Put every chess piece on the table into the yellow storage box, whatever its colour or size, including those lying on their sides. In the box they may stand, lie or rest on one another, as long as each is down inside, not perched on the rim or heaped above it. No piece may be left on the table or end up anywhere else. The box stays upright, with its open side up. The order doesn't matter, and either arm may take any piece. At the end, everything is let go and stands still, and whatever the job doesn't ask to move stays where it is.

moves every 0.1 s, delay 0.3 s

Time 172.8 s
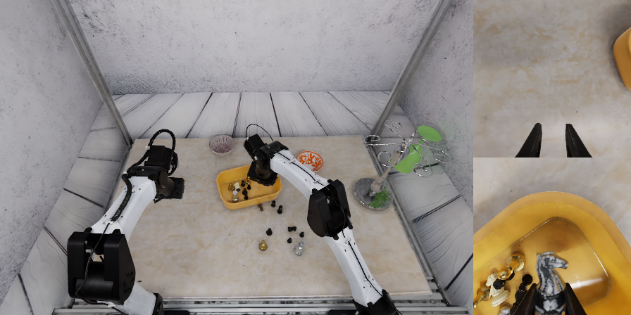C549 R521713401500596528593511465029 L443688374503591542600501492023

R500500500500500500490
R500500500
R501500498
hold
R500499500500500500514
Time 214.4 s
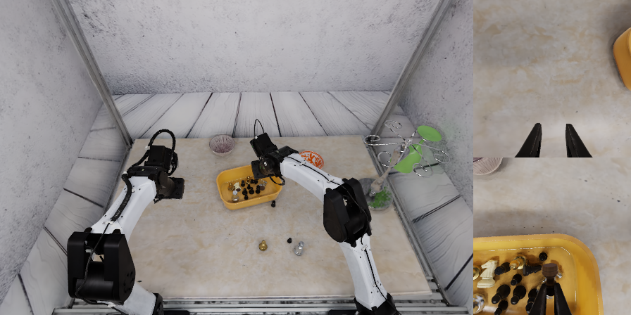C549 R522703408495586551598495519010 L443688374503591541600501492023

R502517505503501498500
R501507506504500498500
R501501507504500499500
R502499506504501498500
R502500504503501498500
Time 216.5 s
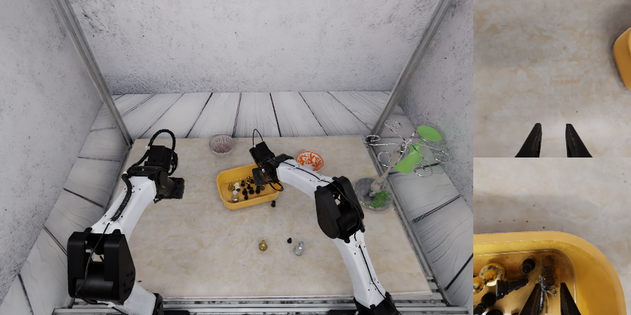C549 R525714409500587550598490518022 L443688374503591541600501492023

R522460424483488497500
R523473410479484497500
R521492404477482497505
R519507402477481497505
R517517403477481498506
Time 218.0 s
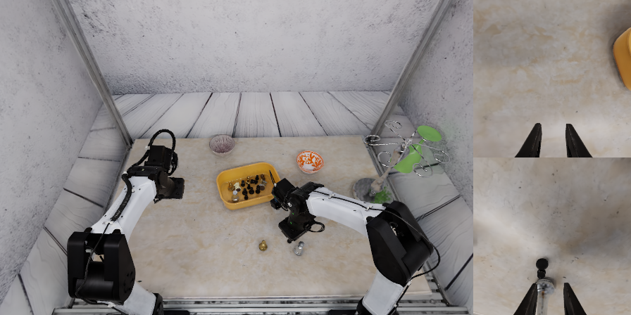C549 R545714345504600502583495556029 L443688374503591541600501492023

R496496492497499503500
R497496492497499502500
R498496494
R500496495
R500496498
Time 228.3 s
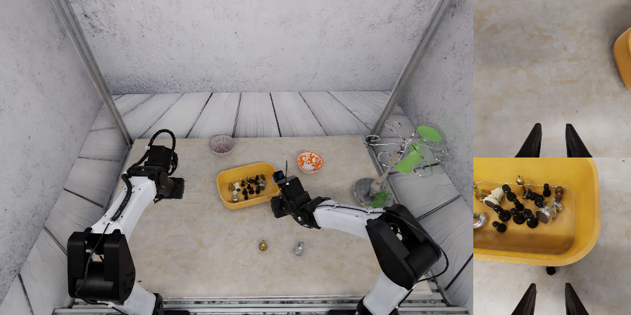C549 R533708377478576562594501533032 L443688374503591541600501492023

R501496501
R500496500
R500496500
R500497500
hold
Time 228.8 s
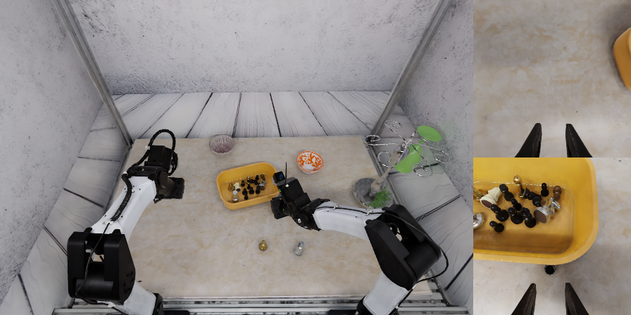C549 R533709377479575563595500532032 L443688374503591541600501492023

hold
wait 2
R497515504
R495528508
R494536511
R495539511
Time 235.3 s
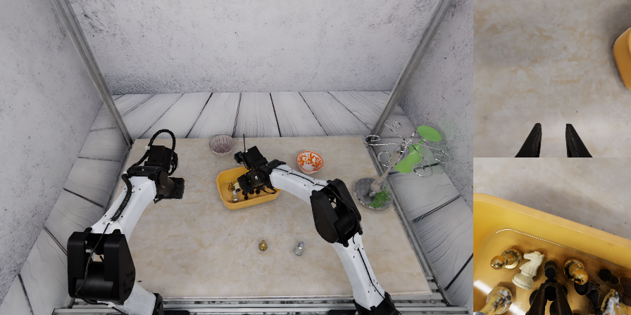C549 R504715401471585543584500555012 L443688374503591541600501492023

R500474501
R500455498
R501440495501499500500
R506441473499496499500
R511446452498494497500
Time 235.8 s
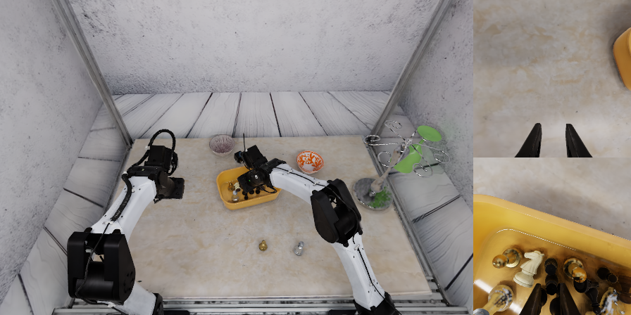C549 R504713401472586543584500555022 L443688374503591541600501492023

R517460430496491495510
R519475419494489494510
R521490415494488493513
R522499417494488494508
R522501418494489494512
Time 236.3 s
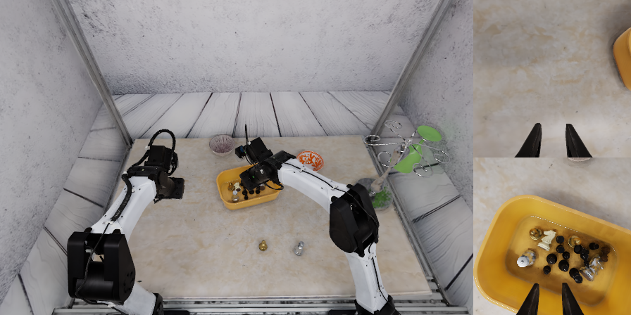C549 R506696392471586541582500558025 L443688374503591541600501492023

R520500419495489495508
R518504427496490496500
R517510434496491496500
R514525456497495497500
R510537474498497498500
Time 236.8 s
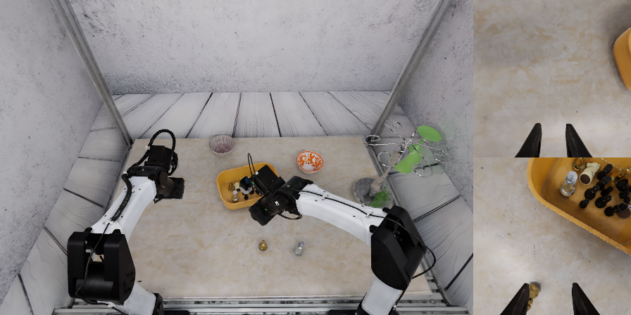C549 R514696354473592528570499571045 L443688374503591541600501492023

R505537490
R500530498
R495523503502500502500
R495523503
R497516501
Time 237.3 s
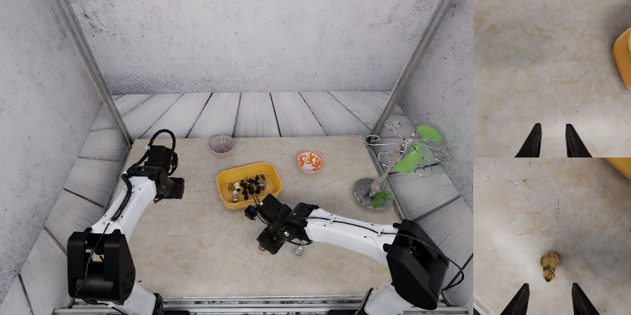C549 R520707338476595521565499576045 L443688374503591541600501492023

R499510500
R500504499
R500503498
R502504497
R503504496
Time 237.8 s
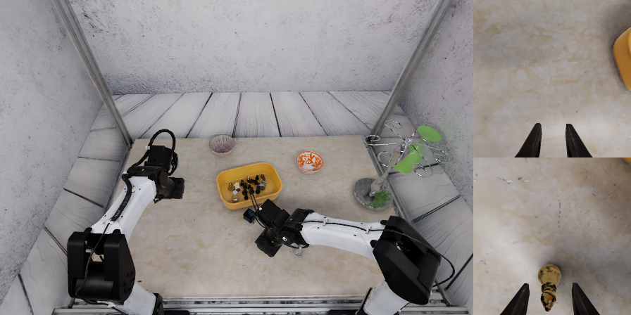C549 R518713339474594522565499576045 L443688374503591541600501492023

R503504497
R502502498
hold
hold
R501501500500501500460
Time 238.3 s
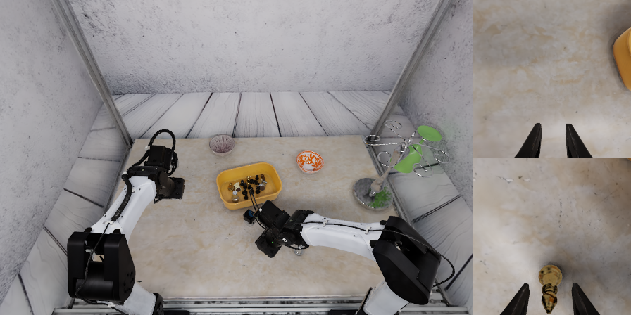C549 R518714339474594522565500576045 L443688374503591541600501492023

R501501500500501500460
R500501500500500500476
R500500500500500500486
R500500500500500500486
R500500500500500500486
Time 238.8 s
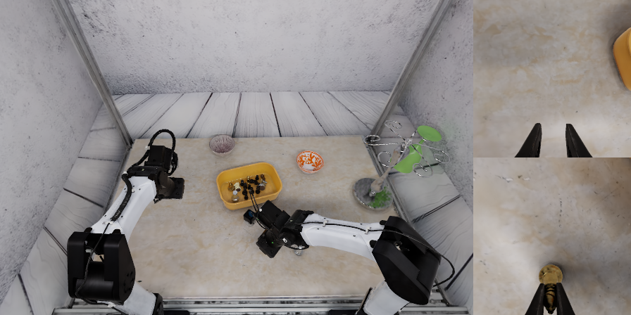C549 R518714339474594522565500576014 L443688374503591541600501492023

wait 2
R499489503
R498476505
R487463524501499503490
R476452543503498507490
R468450558504496509490
R471457562503495508490
R472465558501494507490
R472468555501493507490
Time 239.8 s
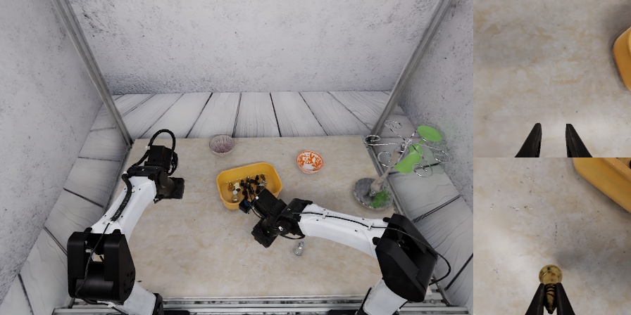C549 R514706344472593524565500576014 L443688374503591541600501492023

R470479556501492508490
R469489559501492509490
R469501558501492509490
R470507557501493509490
R477518542501494508490
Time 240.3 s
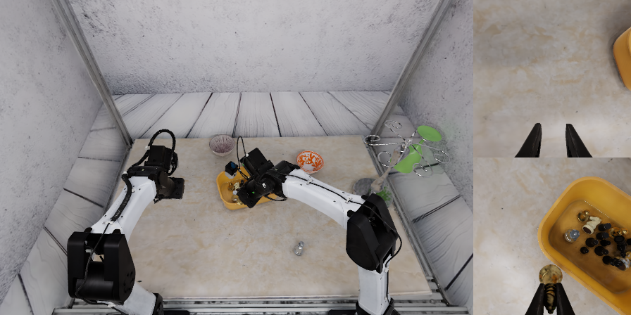C549 R499691373459587529562503579014 L443688374503591541600501492023

R483525530501494507490
R492532515501495505490
R493533512502497505490
R496529510503498504490
R497525510503498504490
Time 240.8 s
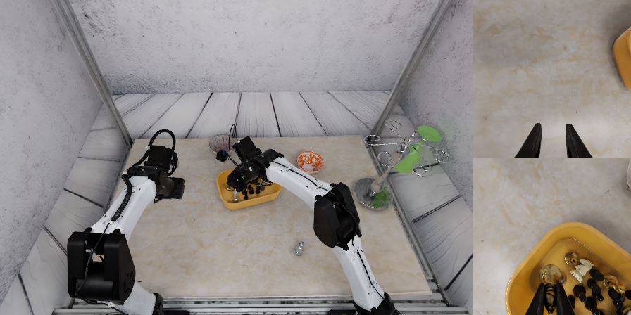C549 R489700391452584526557507582014 L443688374503591541600501492023

R497513511503498504490
R498504510503499504490
R498498510502499504490
R500498508502499503490
R501499507
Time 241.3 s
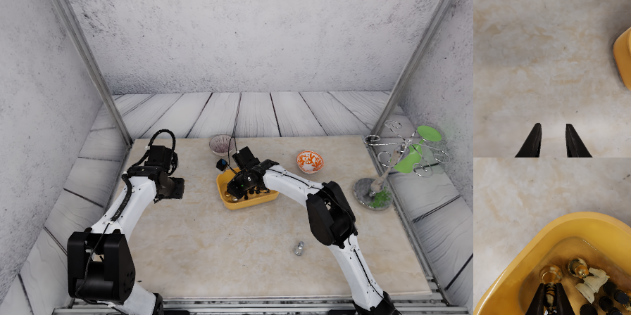C549 R488711391451583526556508583014 L443688374503591541600501492023

R501499507
R501500505
R501501503
hold
hold
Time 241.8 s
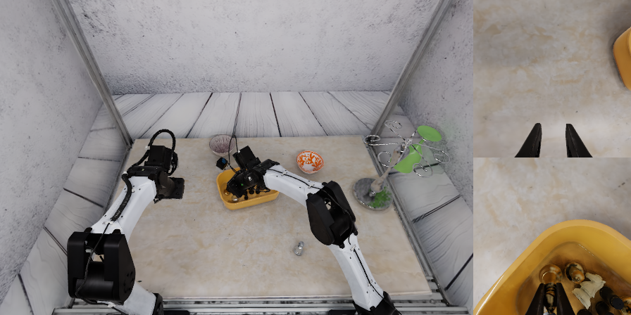C549 R488711392449582527556507583014 L443688374503591541600501492023

hold
hold
hold
hold
R499499500500500500514
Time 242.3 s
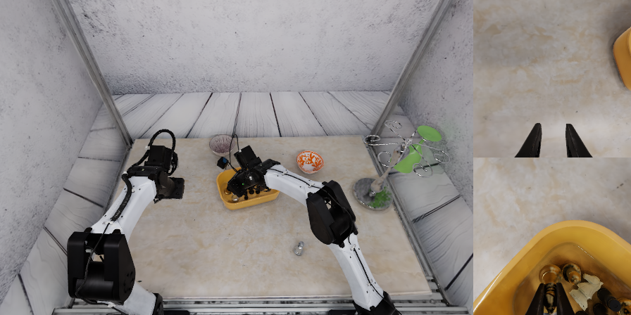C549 R488711393448581527555508583014 L443688374503591541600501492023

R500498500500500500510
R500486500500500500507
R500474500
R502457498
R505445495500501500500
R519453480498503498500
R532460467497505496500
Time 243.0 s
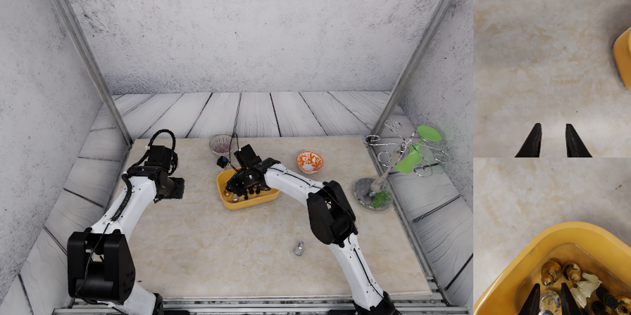C549 R488709393448581527555508583024 L443688374503591541600501492023

R545466456498508495509
R550470455499510494509
R554477454500512494512
R556481455501513494507
R560487451500514493511
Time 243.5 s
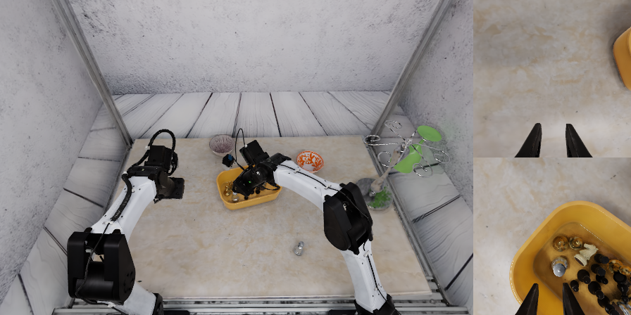C549 R497699383452585523557510581029 L443688374503591541600501492023

R562489450501515493508
R564491450501515493509
R565494449501515492505
R566496449500516492500
R568499447498516491500
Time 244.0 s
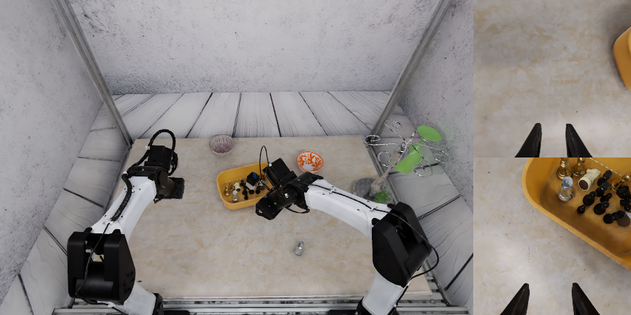C549 R517697362462590524566508575045 L443688374503591541600501492023

R559508455498514491500
R549517463498512492500
R533525478498509493500
R522527488499507495500
R512523499501505497500
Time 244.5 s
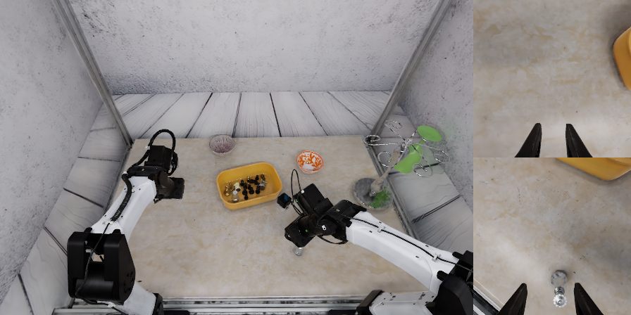C549 R541697339473592527577503564050 L443688374503591541600501492023

R507520504503504498500
R505511506504504499500
R504505505504503499500
R504499505504503499500
R505498504503503499500
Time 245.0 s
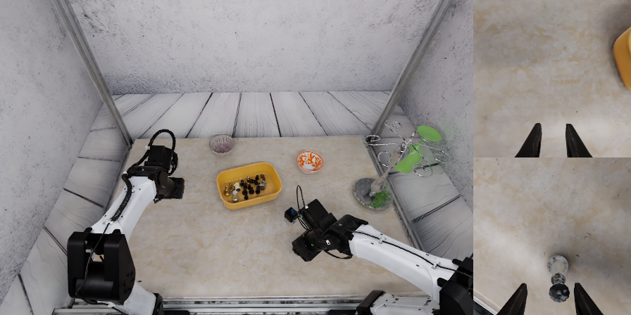C549 R547708333479595524580503560050 L443688374503591541600501492023

R506499502502503498500
R507499501502503498500
R506499501502503498500
R505499500
R503497501
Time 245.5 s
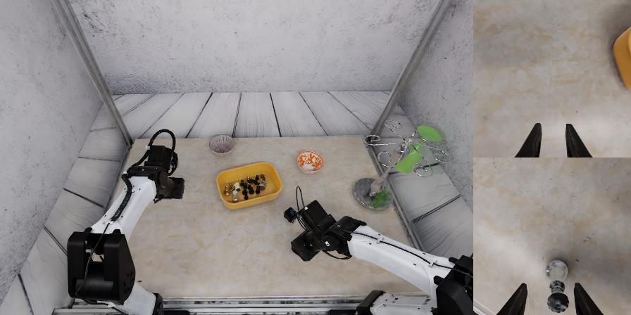C549 R547709334478594526580502560050 L443688374503591541600501492023

R501498500
hold
hold
hold
R500500499499499500460
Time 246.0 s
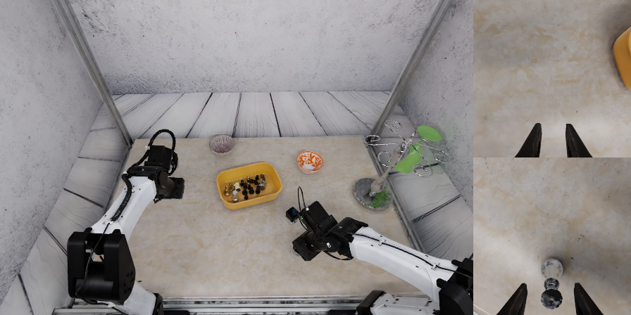C549 R548708335480594529582499558050 L443688374503591541600501492023

R500501499499499500460
R500500499499499500469
R500500499499500500482
R499500499499500500482
R499500499499500500482
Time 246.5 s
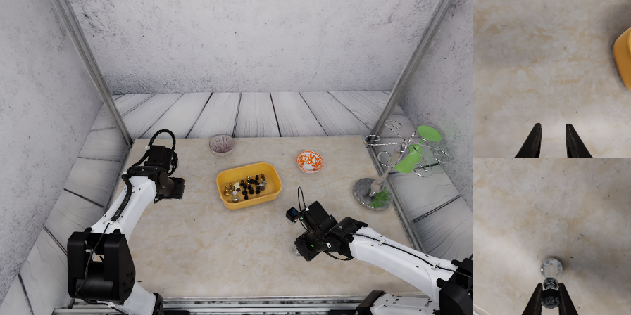C549 R548708335481594528582499558018 L443688374503591541600501492023

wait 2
R498489503
R497478507
R490469528
R484466547
R480469559
R478472561500499500490
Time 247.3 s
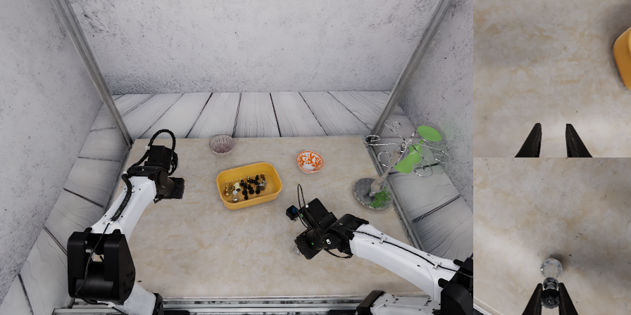C549 R548705336482594528582499557018 L443688374503591541600501492023

R479474557
R480475555
R482478550
R483480547
R484485544499498500490
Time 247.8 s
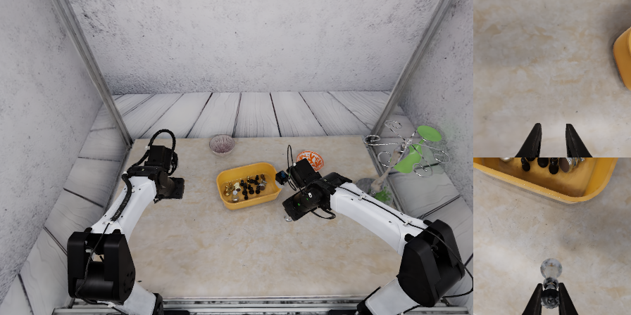C549 R540692361482594529584499555018 L443688374503591541600501492023

R485489542
R485497542
R485503543497499499490
R487526536
R490546528
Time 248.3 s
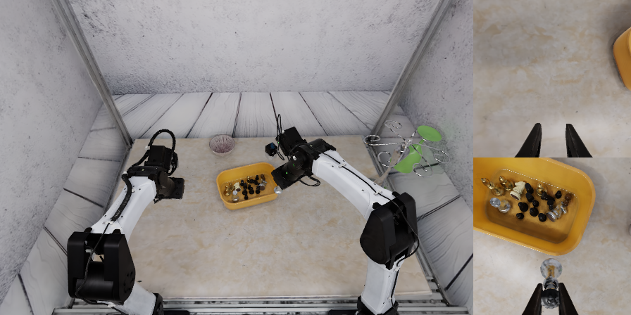C549 R533684383482593530584499555018 L443688374503591541600501492023

R495556512497499499490
R495554509
R494542508502499502490
R493531511504499503490
R492518513505499504490
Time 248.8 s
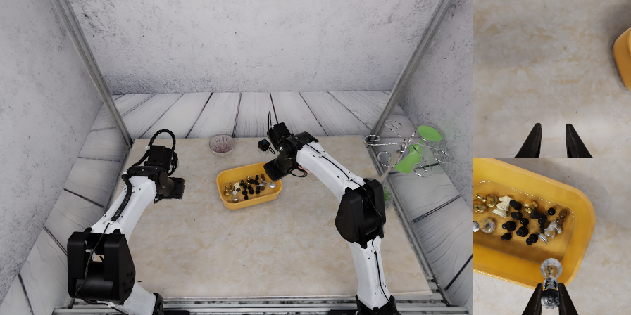C549 R530696393484595526584499554018 L443688374503591541600501492023

R494511511504499503490
R495507509503499503490
R496507507502499502490
R497508505
R497508503
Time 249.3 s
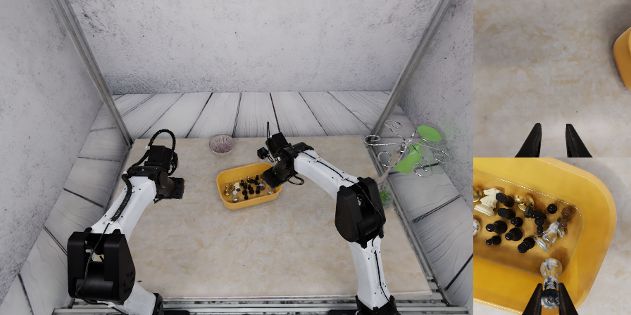C549 R529704394484595527584499555018 L443688374503591541600501492023

R498508502
R498507501
R499503501
hold
hold
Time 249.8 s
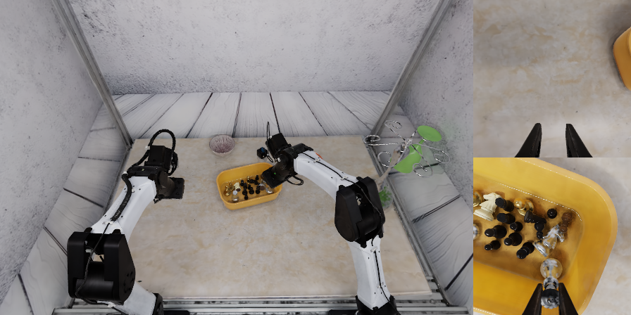C549 R529705395482594528583499555018 L443688374503591541600501492023

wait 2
R500499500500500500514
R500498500500500500510
R500487500500500500508
R500476500
R503461499
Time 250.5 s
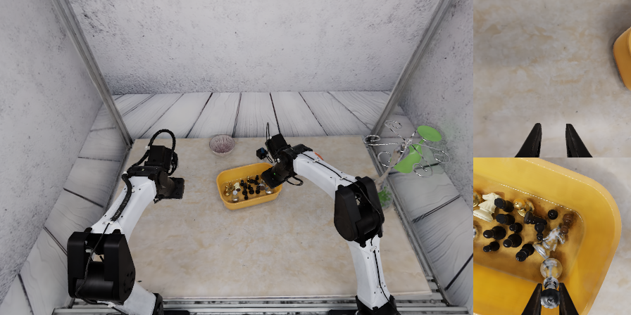C549 R528706395482594528583500555024 L443688374503591541600501492023

R506450498501502500500
R521460488500506500500
R535471479500510500500
R550479471501514500500
R555480473504517501500
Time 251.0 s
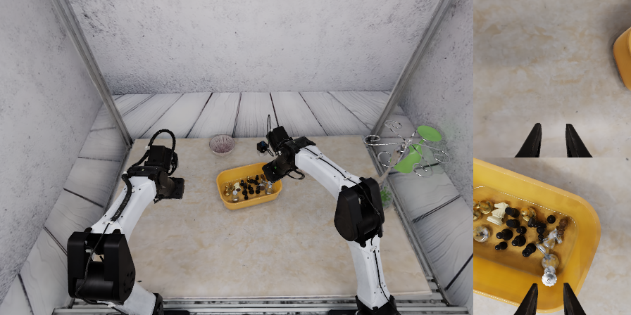C549 R529697397481594529583500555028 L443688374503591541600501492023

R559478477508519502500
R562479479510521502500
R564481478511522502500
R565482479511522502500
R551483485510518501500
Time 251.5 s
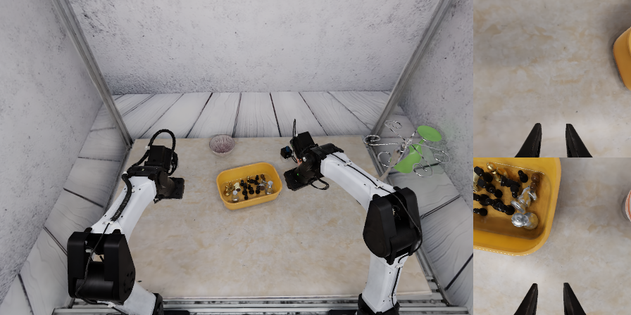C549 R549694383486595528591501540028 L443688374503591541600501492023

R538484491509514500500
R519487499507508500500
R508491501505504499500
R503491502504503499500
R502492502504502499500
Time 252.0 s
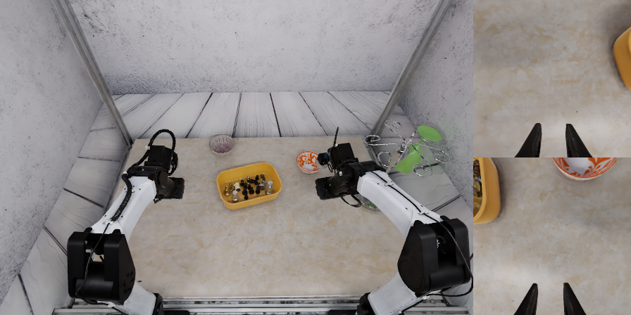C549 R571691374492592537598501518028 L443688374503591541600501492023

R502492501504502499500
R502492501504502499500
R502492501503502499500
R502493501
R501497501
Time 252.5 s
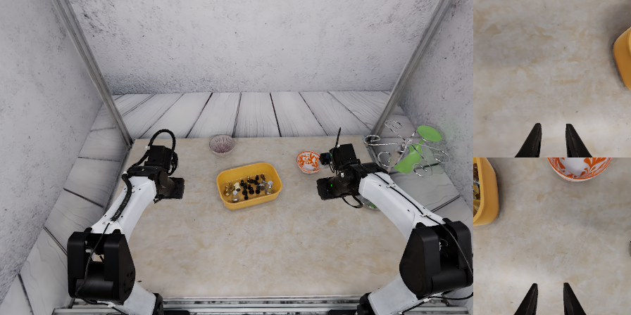C549 R572691374492592539599501517028 L443688374503591541600501492023

hold
hold
hold
hold
hold
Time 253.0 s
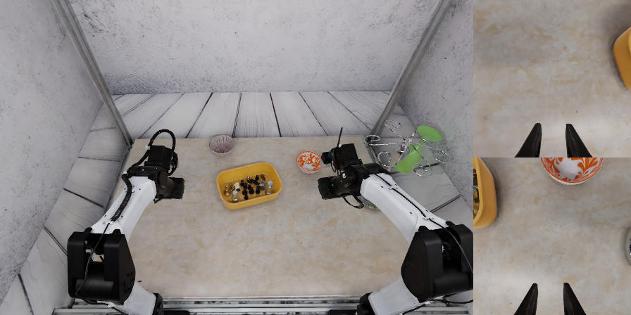C549 R573689375494591541599500515028 L443688374503591541600501492023

hold
hold
hold
hold
hold
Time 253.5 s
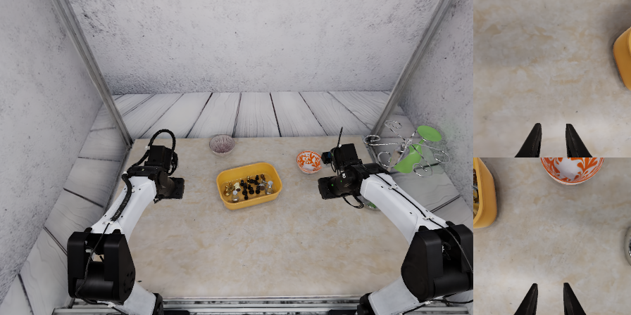C549 R573689375494591541599500515028 L443688374503591541600501492023

hold
hold
hold
hold
hold
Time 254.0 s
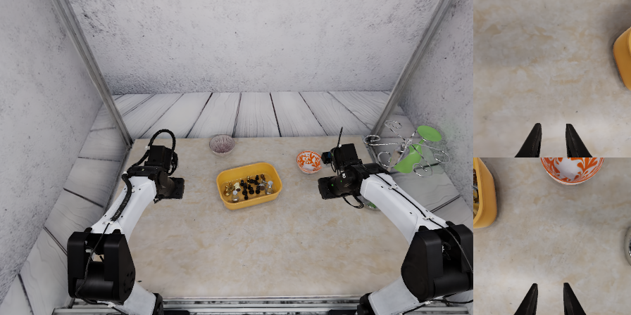C549 R573689375494591541599500515028 L443688374503591541600501492023

done
